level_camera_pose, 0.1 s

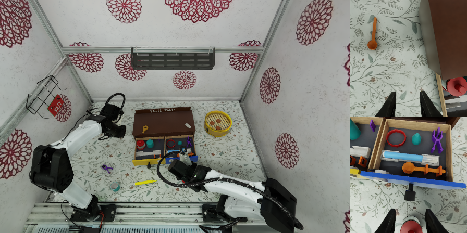R 35 792 334, -12 76 63, 98 0 19, 38. L -315 762 512, 2 93 38, 99 3 -12, 33. Camera 894, -1 77 64, 100 1 0
R509698334488576563598500519038 L421691378502593538599503488033

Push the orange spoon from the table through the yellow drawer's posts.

R509698334488576563598500519040 L418691384505594533598501482033
